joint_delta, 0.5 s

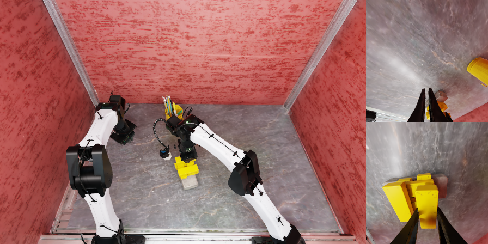R joints 46 144 144 -88 0 -56, 334 45 96, 3 1 -100, 97 22 3, 29. L joints 3 112 98 -68 7 -53, 404 306 129, 13 -11 -99, 82 -55 17, 4. Camera -103 68 888, 63 -1 -78, 1 -100 1

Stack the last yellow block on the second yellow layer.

R505523518490494481493 L500500500500500500499
